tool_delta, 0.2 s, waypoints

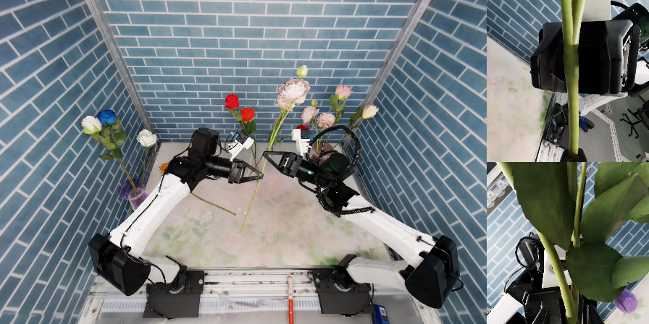R 79 440 407, -92 -22 32, 6 73 68, 28. L 53 486 363, 97 21 -9, 8 -69 -72, 4. Camera 876, 1 76 65, 100 -1 0

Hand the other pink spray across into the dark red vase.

R500501500499499499472 L500500500500500500496
